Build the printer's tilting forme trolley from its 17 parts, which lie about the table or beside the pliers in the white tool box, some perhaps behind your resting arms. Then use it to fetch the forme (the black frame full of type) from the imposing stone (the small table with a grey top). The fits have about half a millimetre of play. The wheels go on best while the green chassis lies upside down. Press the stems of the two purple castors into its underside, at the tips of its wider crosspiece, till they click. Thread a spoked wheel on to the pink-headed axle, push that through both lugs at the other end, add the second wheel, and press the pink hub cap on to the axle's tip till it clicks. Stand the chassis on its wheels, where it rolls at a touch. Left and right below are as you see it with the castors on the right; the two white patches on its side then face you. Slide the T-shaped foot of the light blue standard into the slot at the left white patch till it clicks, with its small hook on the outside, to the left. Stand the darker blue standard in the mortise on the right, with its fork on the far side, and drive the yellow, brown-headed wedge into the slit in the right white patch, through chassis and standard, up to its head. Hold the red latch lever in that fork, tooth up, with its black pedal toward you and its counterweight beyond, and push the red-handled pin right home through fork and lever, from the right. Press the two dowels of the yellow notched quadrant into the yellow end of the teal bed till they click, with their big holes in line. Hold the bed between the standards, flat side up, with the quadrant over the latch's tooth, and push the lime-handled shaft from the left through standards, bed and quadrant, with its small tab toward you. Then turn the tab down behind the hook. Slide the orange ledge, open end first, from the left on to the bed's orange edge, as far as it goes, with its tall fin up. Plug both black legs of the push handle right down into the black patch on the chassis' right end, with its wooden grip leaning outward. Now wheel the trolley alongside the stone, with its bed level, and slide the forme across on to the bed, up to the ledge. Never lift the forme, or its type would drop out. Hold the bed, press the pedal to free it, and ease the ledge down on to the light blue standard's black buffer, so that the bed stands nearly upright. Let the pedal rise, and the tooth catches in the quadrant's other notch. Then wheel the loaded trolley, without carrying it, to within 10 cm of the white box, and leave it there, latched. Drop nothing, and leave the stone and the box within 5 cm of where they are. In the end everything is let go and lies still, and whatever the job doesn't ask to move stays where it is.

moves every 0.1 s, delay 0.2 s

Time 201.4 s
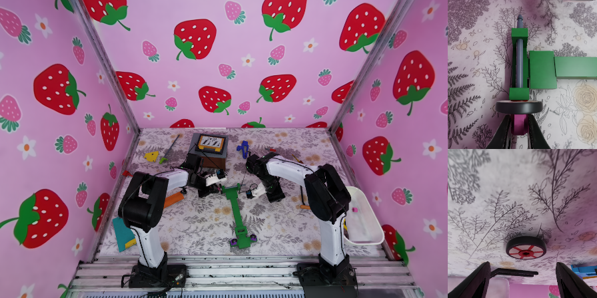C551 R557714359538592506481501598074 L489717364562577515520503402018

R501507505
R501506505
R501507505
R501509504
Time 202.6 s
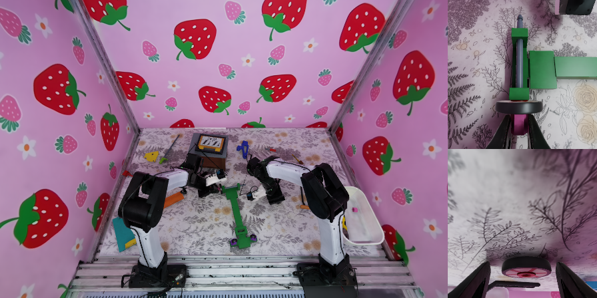C551 R558720360538592507482500598074 L489717364562577515520503402018

R501500503
R501500502
hold
hold
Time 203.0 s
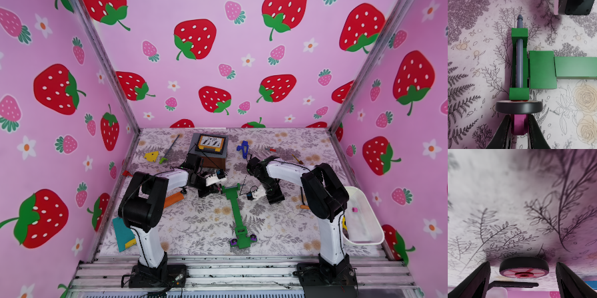C551 R558720360538592507481500598074 L489717364562577515520503402018

R500500500500500500460
R500500500500500500460
R500500500500500500460
R500500500500500500460
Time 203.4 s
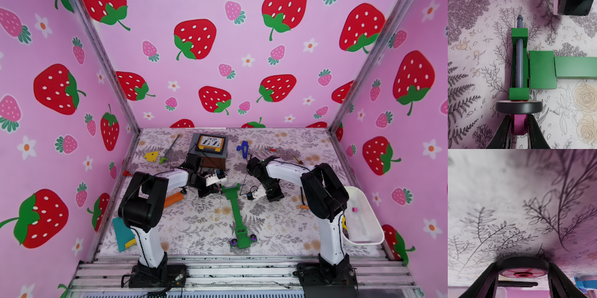C551 R558720360538592508481500598052 L489717364562577515520503402018

R500500500500500500460
R500500500500500500460
R498486500499500501490
R497471501499500502490
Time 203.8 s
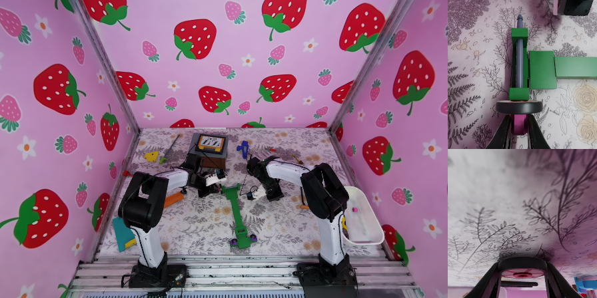C551 R558720360538592508481500598049 L489717364562577515520503402018

R488461505497501510490
R480455508495502518490
R475453508493503524490
R473452504492502526490
R471450500491501528490
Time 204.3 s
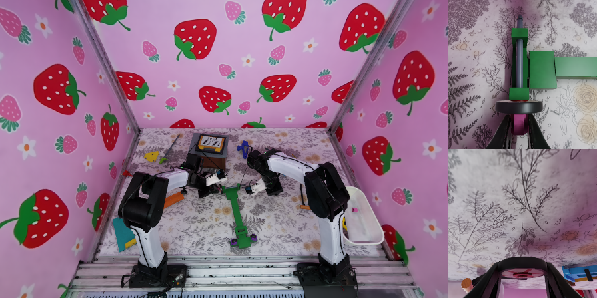C551 R555711365529596505483500599049 L489717364562577515520503402018

R470449497491499529490
R471446495491499530490
R471446494492498530490
R472448493493498531490
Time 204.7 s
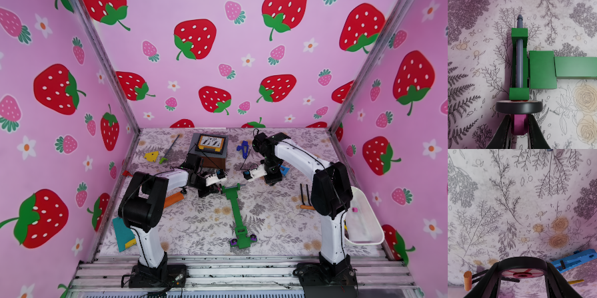C551 R549700369507600501484500599049 L489717364562577515520503402018

R471451492493497531490
R471460495494496531490
R470467498495496532490
R470486503495496532490
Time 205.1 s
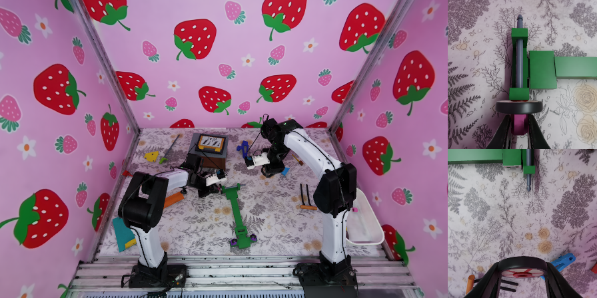C551 R543686371481598497484500599049 L489717364562577515520503402018

R469500508495496533490
R470516514496496533490
R470527516497495533490
R475518513500496527490
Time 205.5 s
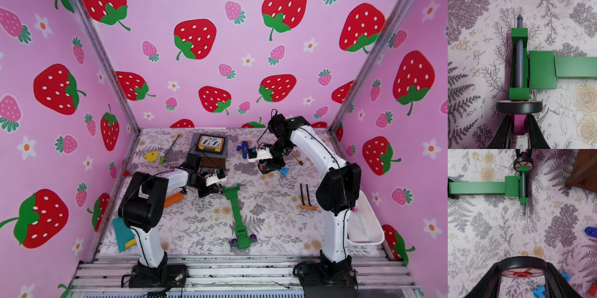C551 R538684372457590492482500598049 L489717364562577515520503402018

R476517513503497528490
R478516513505497530490
R481510510504497526490
R485512510505498527490
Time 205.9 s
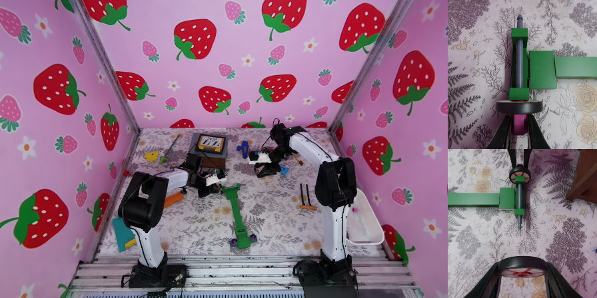C551 R535697375440579486480502598049 L489717364562577515520503402018

R486515507506498530490
R489519500505498532490
R491518499506498533490
R491504502507498527490
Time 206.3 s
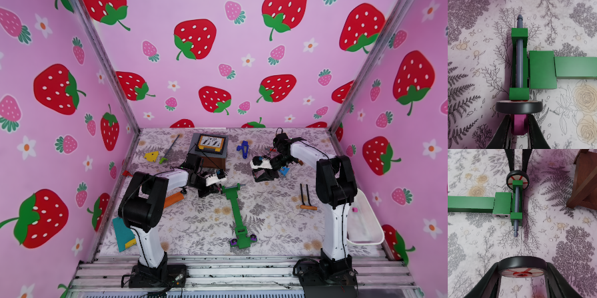C551 R533707375425565486479497598049 L489717364562577515520503402018

R489498501508498525490
R488494500508498523490
R490495497506498520490
R487495498504498515490
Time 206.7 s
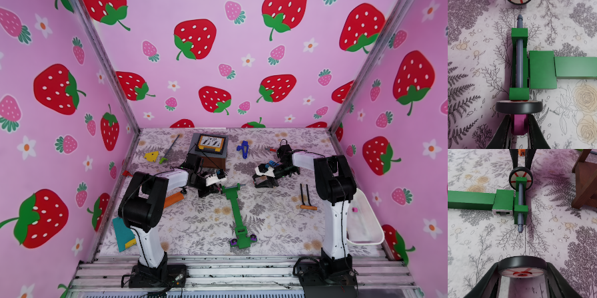C551 R533715373413548488480490598049 L489717364562577515520503402018

R485493501503499512490
R485493501502499509490
R486494499500500508490
R484496498499499507490
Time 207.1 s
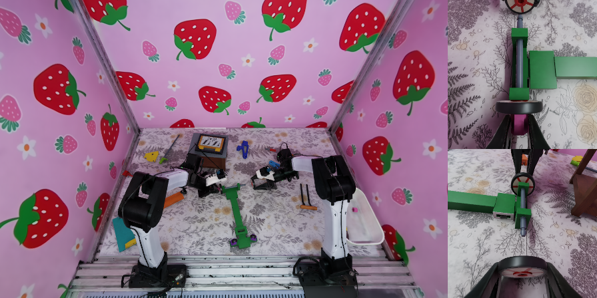C551 R532717373410542489481484597049 L489717364562577515520503402018

R484497496498499506490
R485499496498499505490
R487499495497500504490
R490499495497500504490
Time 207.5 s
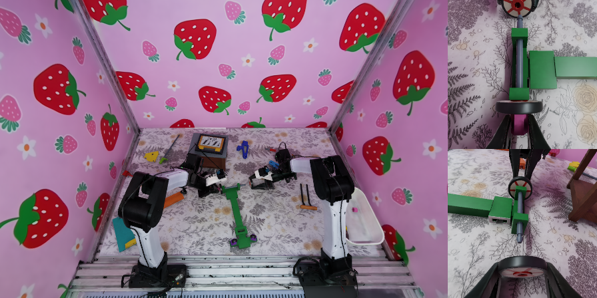C551 R529717373409540490481482596049 L489717364562577515520503402018

R492499496497500503490
R494499496497499502490
R494499495497499501490
R494499495497499501490
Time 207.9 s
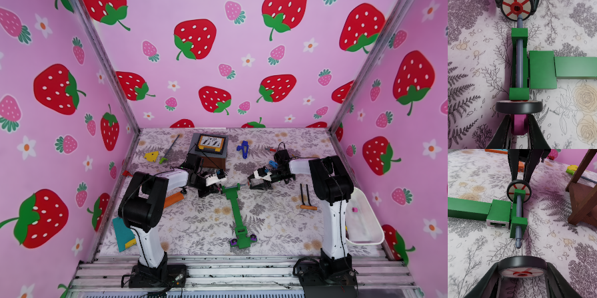C551 R528717373408538490482481597049 L489717364562577515520503402018

R495499496497499501490
R497499497
hold
hold
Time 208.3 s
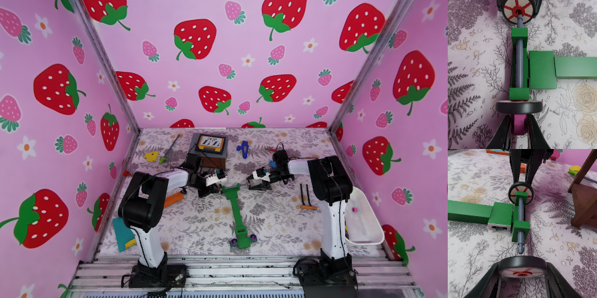C551 R526717372408538489481482597049 L489717364562577515520503402018

hold
R498498499499501501490
R496497498
R496498498
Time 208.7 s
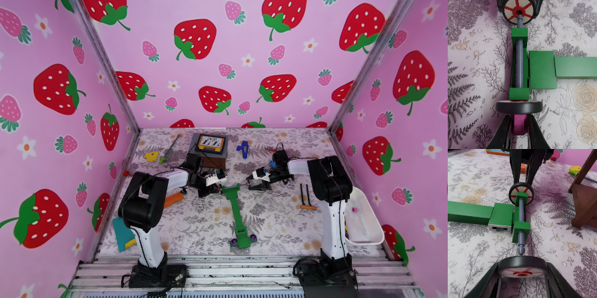C551 R526717372408538489481483597049 L489717364562577515520503402018

R497498498
R498498499
R498498499
R498498499
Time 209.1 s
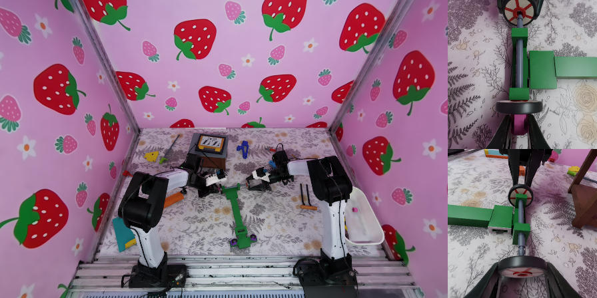C551 R526717372407536489482485597049 L489717364562577515520503402018

R498498499
R499498499
R499498499
R500498500
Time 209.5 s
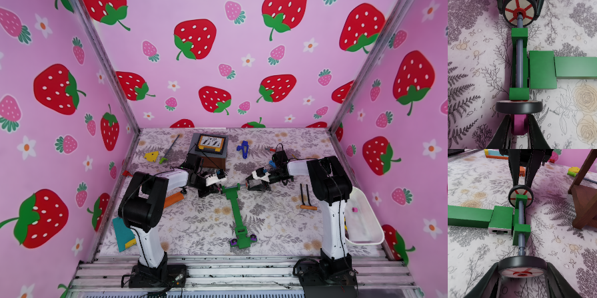C551 R525717371407535489482485597049 L489717364562577515520503402018

R501498501
R501498502
R502498502
R502498502
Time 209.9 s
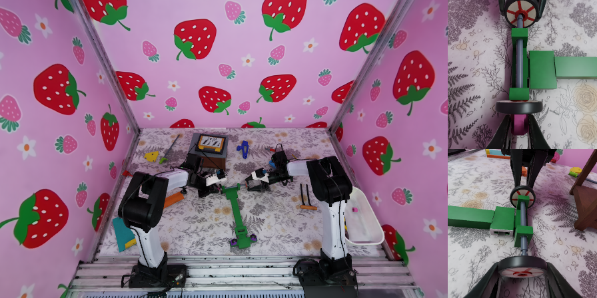C551 R525717371408536488482484597049 L489717364562577515520503402018

R502498502
R501498502
R501498502
R501498502
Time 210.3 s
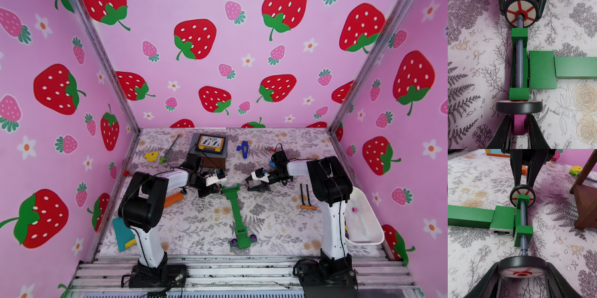C551 R525717371408537489482484597049 L489717364562577515520503402018

R501498502
R501498502
R500498501
R500498501
hold
hold
R499498501
hold
hold
R500498501
R499498502501500502490
R498497502500501502490
R497497501
R498498501
R499498501
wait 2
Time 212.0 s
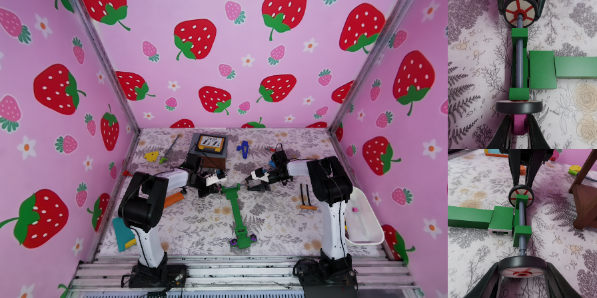C551 R525717371408537489482485597049 L489717364562577515520503402018

hold
R500499498
R500499498
R499498498
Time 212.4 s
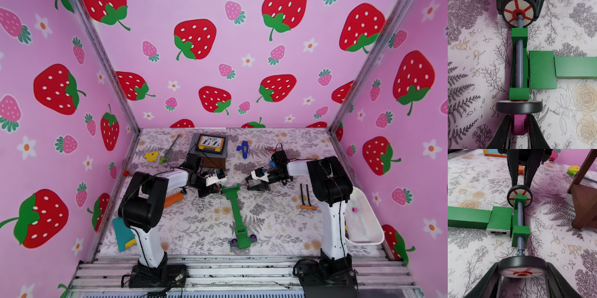C551 R525717372408537490483484597049 L489717364562577515520503402018

R499498499
R499498499
hold
hold
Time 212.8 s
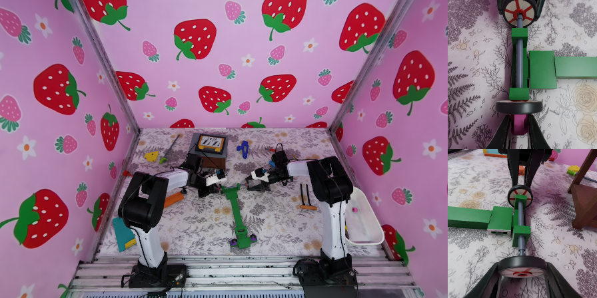C551 R525716371408537490483485597049 L489717364562577515520503402018

hold
hold
hold
R501500500
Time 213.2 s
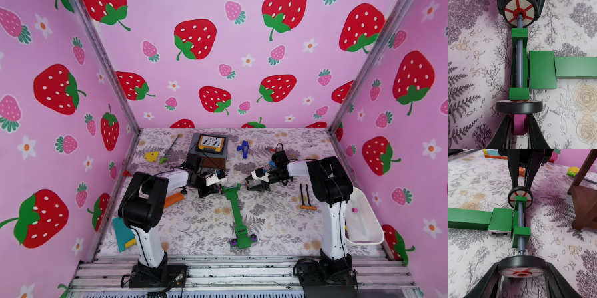C551 R525716371407536490483485597049 L489717364562577515520503402018

R501500500
R499500500
R496500499
R495500499
R494500499
R491500498
R489500498
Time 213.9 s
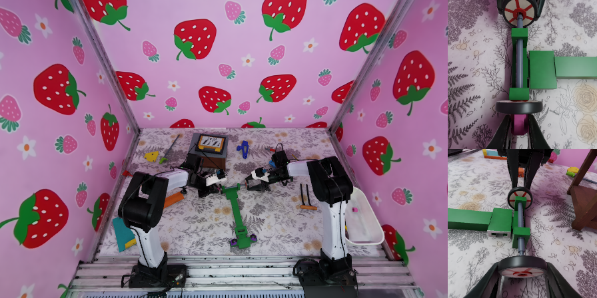C551 R525716371407536490484485597049 L489717364562577515520503402018

R490500498
R494500500
R496500500
R497500500
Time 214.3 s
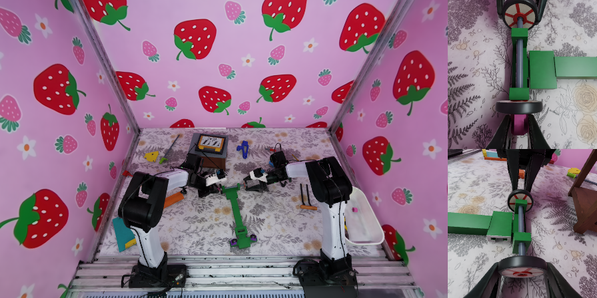C551 R523716371407535490483485598049 L489717364562577515520503402018

R497500500
R497500500
R497500500
R497500500
hold
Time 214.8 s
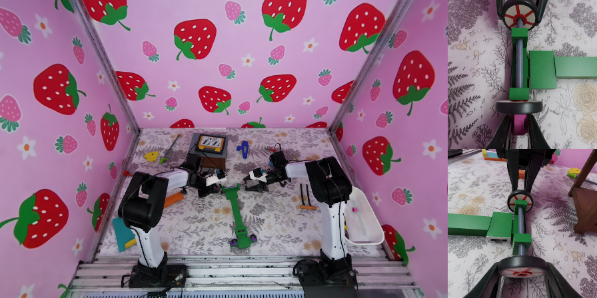C551 R522716371407535489483485598049 L489717364562577515520503402018

hold
hold
hold
R500500501501499500490
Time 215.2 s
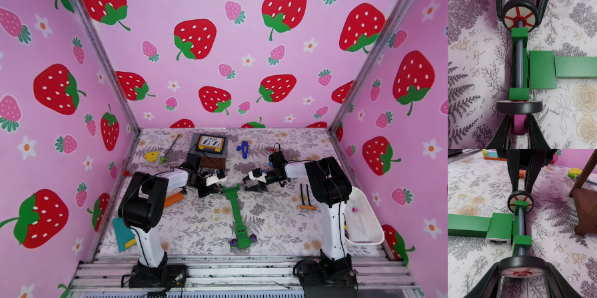C551 R522716371407536489483485597049 L489717364562577515520503402018

R500500500
R498500500
R497500500
R495500499
R493500499
R492500499
R492500499
R494500499
R497500500
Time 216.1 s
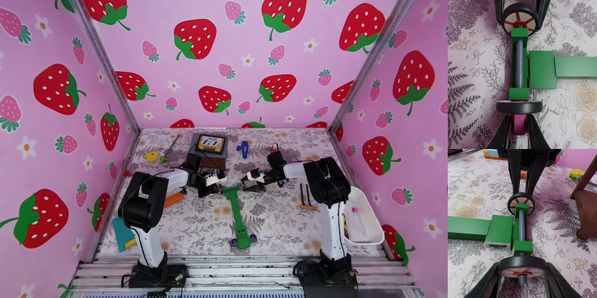C551 R519716370407536489482484597049 L489717364562577515520503402018

hold
hold
hold
R498500500499500500509
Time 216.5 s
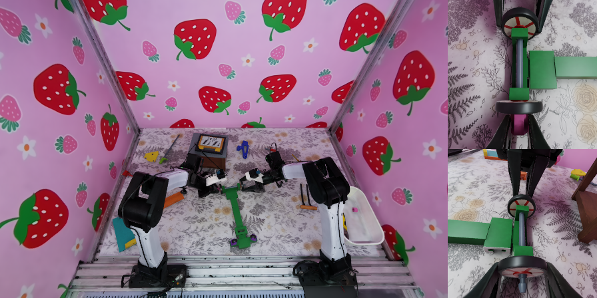C551 R518716370408536489482484597049 L489717364562577515520503402018

R495500499
R494500499
R495500499
R496500500
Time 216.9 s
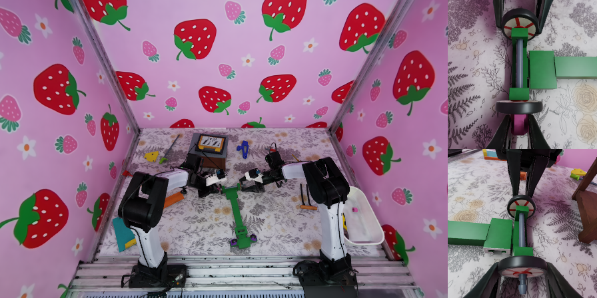C551 R518716370408536489482485597049 L489717364562577515520503402017

R496500500
R496500500
R496500500
R497500500
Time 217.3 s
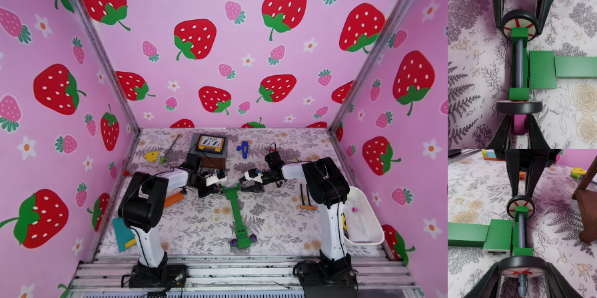C551 R518716370408536489483486598049 L489717364562577515520503402017

R497500500
R497500500
R497500500
R497500500
R498500499
hold
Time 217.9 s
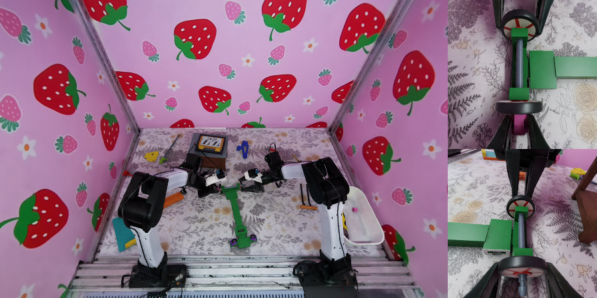C551 R517716370408537489483485597049 L488717364562577515520503402017

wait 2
R501500500
R503500501 L500501499
R503500501
R503500501
R502500501
R502500500
R503500500
R503500501
R502500500
R502500500
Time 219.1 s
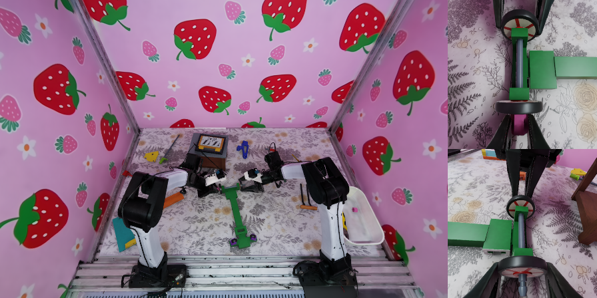C551 R517716370408537489482484597049 L488717364562577515521503402017

R502500500
R502500501
R502500501
hold
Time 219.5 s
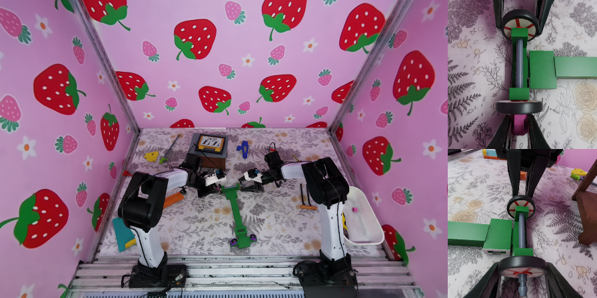C551 R517716370408537489482484597049 L488717364562577515521503402018

hold
hold
hold
hold
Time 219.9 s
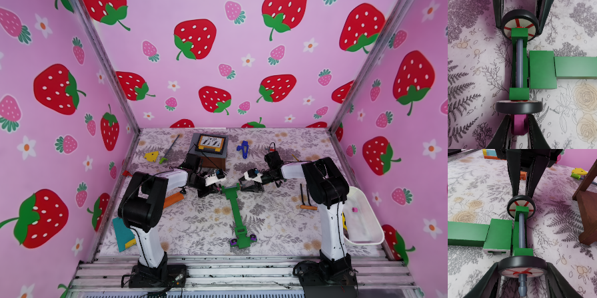C551 R517716370408537488482485597049 L488717364563577515520503402017

hold
R500500500500500501515
R500500500500500500515
R501502500500500499509
R502505501
R502506500500501497500
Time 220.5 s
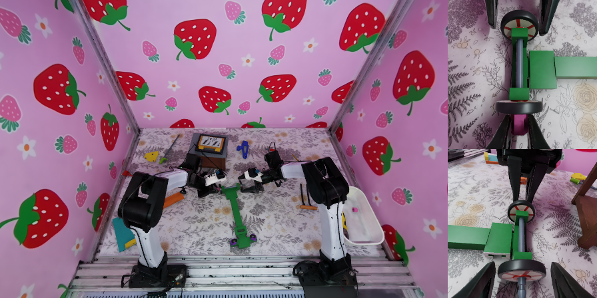C551 R516714370407534487481484597063 L488717364563577515520503402017

R502507499499501497500
R502507499499501497500
R502506499499501497500
R502506499499501497500
R502506500
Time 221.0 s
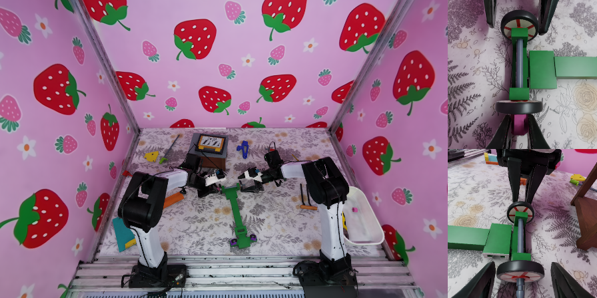C551 R516714370407535487481484597063 L488717364563577515520503402017

R501504500
R500503500
R500502499
hold
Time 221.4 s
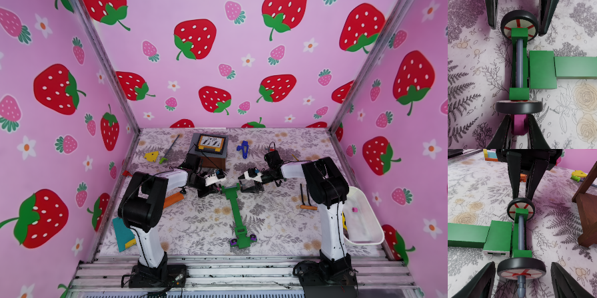C551 R517715370408537488481485597063 L488717364563577515520503402017

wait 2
R508492500
R515483501
R518470502
R517454504
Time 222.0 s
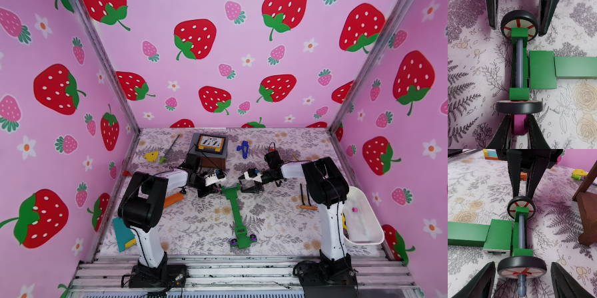C551 R518716370408537488481485597063 L488717364563577515520503402017

R513436506501502500500
R511423506499505499500
R514435505494509495500
R518452505489513491500
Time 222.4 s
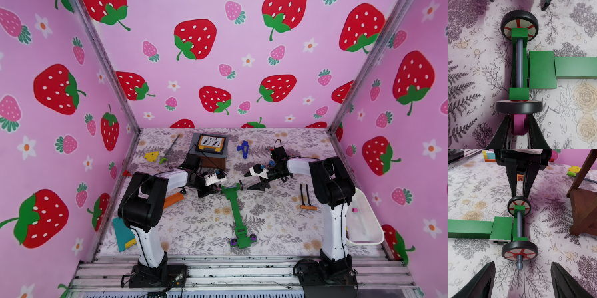C551 R524708372409539489483489598063 L488717364563577515520503402017

R522475505485517489500
R524488506483519488500
R524491507483520488500
R525493507484520488500
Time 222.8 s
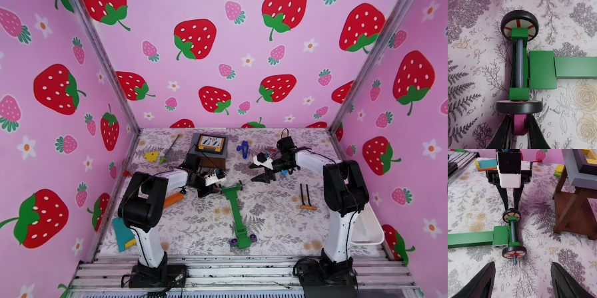C551 R529696374411545496494497600063 L488717364563577515520503402017

R525493506485521489500
R525493506486521489500
R526492505486522490500
R527493505487522490500
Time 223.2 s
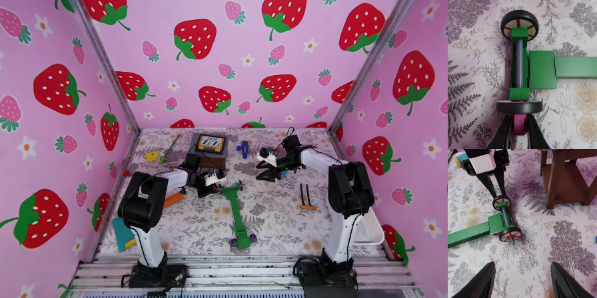C551 R537698376418557504516516597063 L488717364563577515520503402017

R528493504487523490500
R529493504488524490500
R529492503488524491500
R530492502489524491500
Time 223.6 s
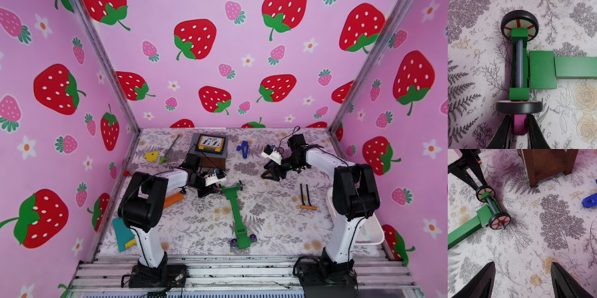C551 R543699378426566511535525590063 L488717364563577515520503402017

R530492502489524491500
R530492501490525491500
R531492500490525491500
R531491500491526492500
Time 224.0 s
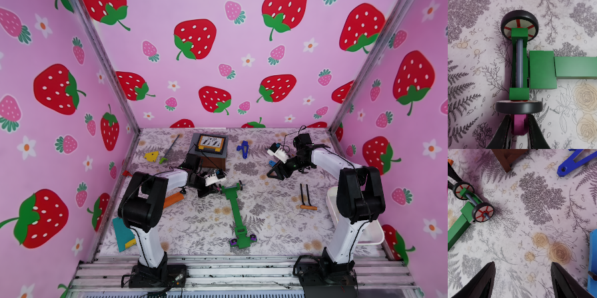C551 R552701379436575517557532576063 L488717364563576515520503402017

R532490500492526492500
R533490499493526492500
R533489498493526492500
R533489497494527492500
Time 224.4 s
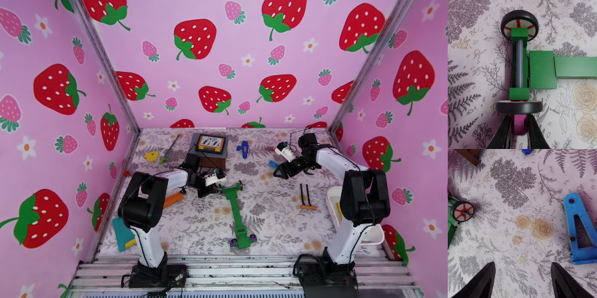C551 R561701379448582521575533557063 L488717364563576515520503402017

R532488497495526492500
R529488496496523493500
R525488497497520494500
R517488498499514496500
